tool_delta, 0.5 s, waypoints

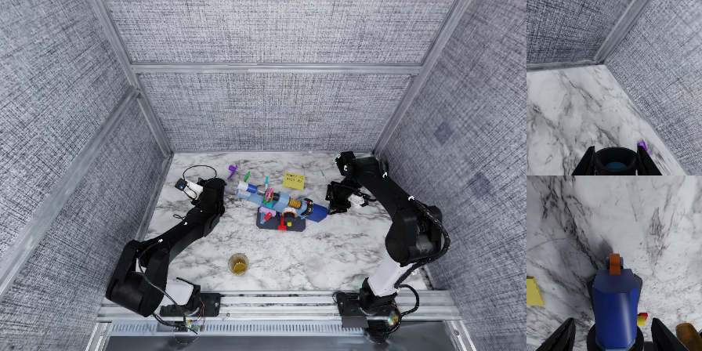R 260 740 451, -25 97 1, -9 -1 -100, 61. L -252 680 513, -53 27 80, 57 -59 58, 34. Camera 878, 0 78 63, 100 0 0

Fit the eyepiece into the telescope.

R500500500501499500501 L508569420469510453486
